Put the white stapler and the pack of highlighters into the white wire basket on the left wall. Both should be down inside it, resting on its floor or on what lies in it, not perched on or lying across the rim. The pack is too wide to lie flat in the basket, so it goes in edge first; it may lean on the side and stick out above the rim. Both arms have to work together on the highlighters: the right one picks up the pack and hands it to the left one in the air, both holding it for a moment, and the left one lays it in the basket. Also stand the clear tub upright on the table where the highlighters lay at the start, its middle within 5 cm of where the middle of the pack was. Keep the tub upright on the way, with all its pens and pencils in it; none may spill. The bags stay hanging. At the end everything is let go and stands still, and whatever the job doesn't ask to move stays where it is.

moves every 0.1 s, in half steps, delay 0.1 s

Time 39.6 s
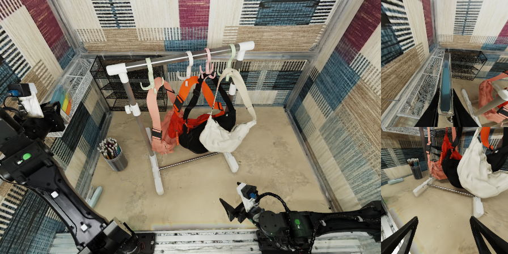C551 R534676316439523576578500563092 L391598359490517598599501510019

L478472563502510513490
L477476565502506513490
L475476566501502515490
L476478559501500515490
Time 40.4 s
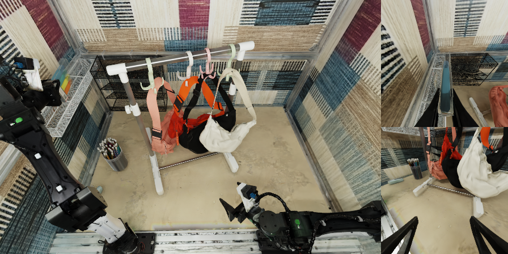C551 R534676316439523576578500563092 L382596383496518598600508503019

L469490565500494512490
L472490560498496510490
L483500535497496506490
L490504510495496503490
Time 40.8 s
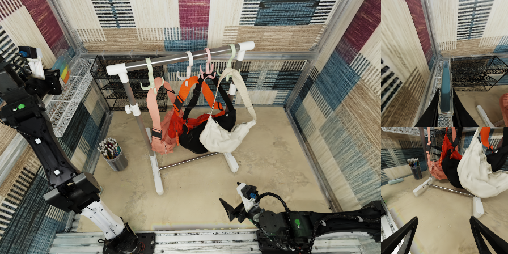C551 R534676316439523576578500563092 L378595394495516599599513503019

L497528493490494500490
L495544493487494502490
L493562493484494501490
L496550489487494506490
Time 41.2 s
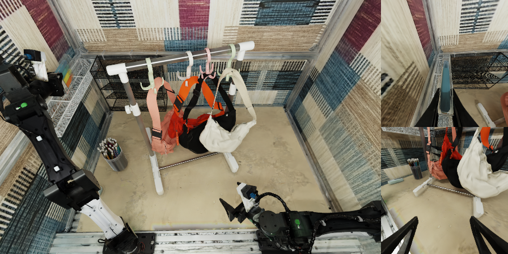C551 R534676316439523576578500563092 L376606396495525597600509503019

L501514484496496509490
L506494481504498513490
L506482481508498514490
L508484481509498514490
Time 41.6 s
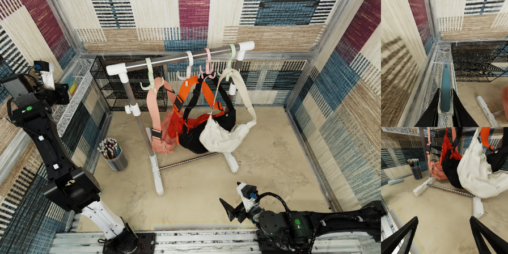C551 R533676316439523576578500563092 L375615395494531595600508503019

L507478485510498512490
L507478487508498512490
L504484489506498509490
L502490488504498509490
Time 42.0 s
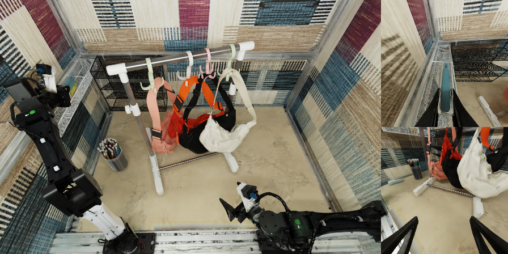C551 R533676316439523576578500563092 L376615395494528596599511503019

L502496488503498507490
L502502488
L500506490
L500506490
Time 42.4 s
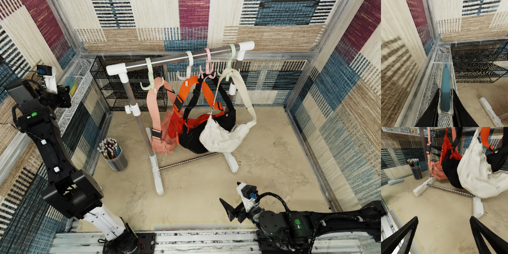C551 R533676316439523576578500563092 L376615395493525597599513504019

L500506490
L500508490
L500508490
L500508490
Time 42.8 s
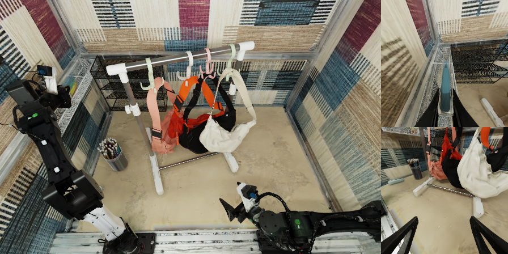C551 R533676316439523576578500563092 L376615395493524597599514504019

L500508490
L500508490
L500508490
L500508492
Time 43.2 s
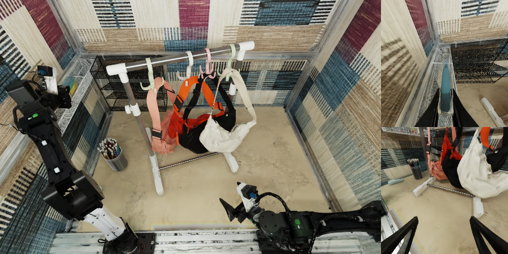C551 R533676316439523576578500563092 L376615394493525597599515504019

L499508496
L498506498
L498506498
L498506500
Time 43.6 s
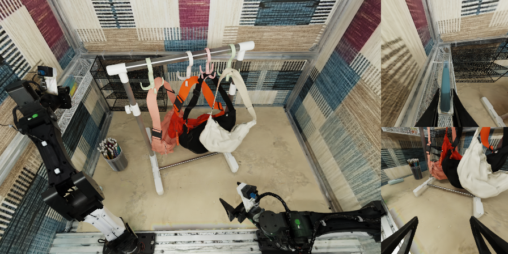C551 R533676316439523576578500563092 L376615394492526596599515504019

L498506500
L498506500
L498506500
L498506500
L498506500
L498506500
L498506500
L498506500
L498504500
L498506500
L498504500
L498506500
L498504500498500498526
L498504502498500500526
L498502502500500500522
L502484509507502505500
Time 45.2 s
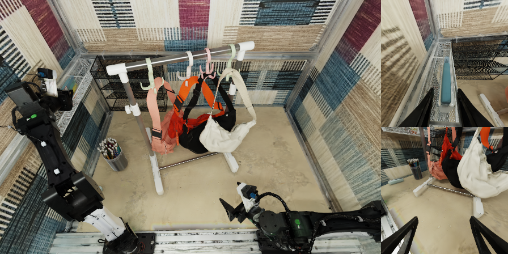C551 R533676316439523576578500563092 L376618392492530595599511505044

L504480511509504506500
L502480511509504508500
L505458493513504505500
L511438476518504501500
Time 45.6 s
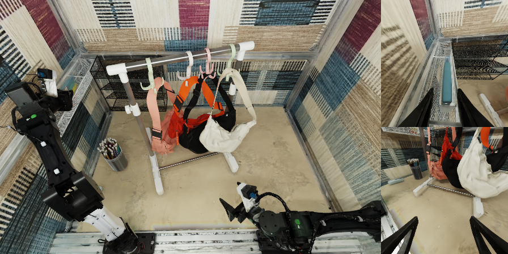C551 R533676316439523576578500563092 L375618392492529595599512505044

L524430450519504498500
L538422428521504496500
L547424426519504498500
L560438424517506497500
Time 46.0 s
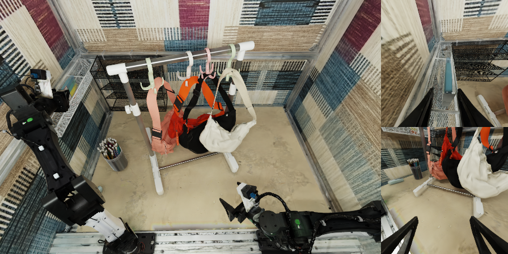C551 R533676316439523576578500563092 L377612385492524597599509506044

L564460425513506496500
L564486421508504491500
L551486439507504493500
L549486438509502496505
